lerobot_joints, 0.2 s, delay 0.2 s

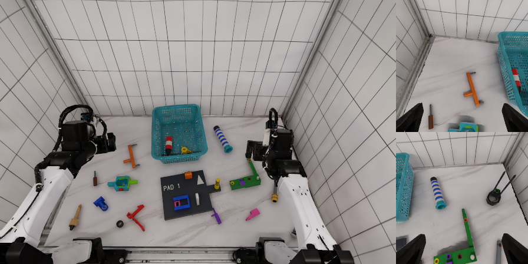R joints -1 65 57 -28 0 2, 353 -313 238, 79 -2 -61, -5 -100 -3, 94. L joints -1 69 63 -31 -6 -6, 369 317 259, 79 8 -61, 13 -99 3, 94. Camera -123 -60 886, 65 0 -76, 0 -100 0
{"right_j1.pos": -1.3, "right_j2.pos": 65.1, "right_j3.pos": 56.5, "right_j4.pos": -28.4, "right_j5.pos": 0.4, "right_j6.pos": 2.5, "right_grip.pos": 100, "left_j1.pos": -0.8, "left_j2.pos": 68.6, "left_j3.pos": 62.9, "left_j4.pos": -30.9, "left_j5.pos": -5.5, "left_j6.pos": -6.3, "left_grip.pos": 100}

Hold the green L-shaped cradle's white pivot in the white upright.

{"right_j1.pos": 2.2, "right_j2.pos": 71.5, "right_j3.pos": 78.3, "right_j4.pos": -64.6, "right_j5.pos": 1.5, "right_j6.pos": 3.0, "right_grip.pos": 100, "left_j1.pos": -3.2, "left_j2.pos": 72.7, "left_j3.pos": 80.2, "left_j4.pos": -64.5, "left_j5.pos": -3.6, "left_j6.pos": -5.2, "left_grip.pos": 100}
